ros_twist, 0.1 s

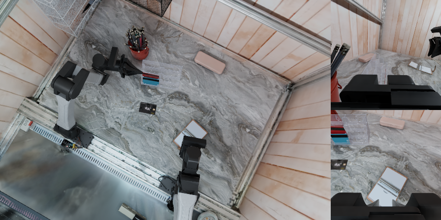R 218 -234 108, 66 21 -72, 29 -96 0, 31. L 425 140 72, 32 -95 5, -94 -31 12, 0. Camera 188 -124 1182, 12 6 -99, 47 -88 0

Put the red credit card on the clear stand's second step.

right_twist: {linear: {x: 0.000, y: 0.000, z: 0.000}, angular: {x: 0.00, y: 0.00, z: 0.00}}
right_gripper: {position: 0.030}
left_twist: {linear: {x: 0.000, y: 0.000, z: 0.000}, angular: {x: 0.00, y: 0.00, z: 0.00}}
left_gripper: {position: 0.000}
